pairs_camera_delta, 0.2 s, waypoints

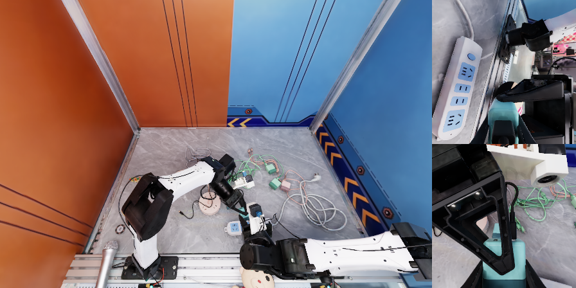R 113 271 630, -29 -33 90, 95 -22 22, 39. L 104 254 638, 67 74 0, 20 -18 -96, 25. Camera 793, 0 -65 -76

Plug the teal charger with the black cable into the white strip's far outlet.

R: position x=+0 y=+0 z=-1 rotation rx=+0.4 ry=+0.2 rz=+0.1 grip=-39 | L: position x=-1 y=-3 z=-1 rotation rx=+0.0 ry=-0.2 rz=-1.5 grip=-25
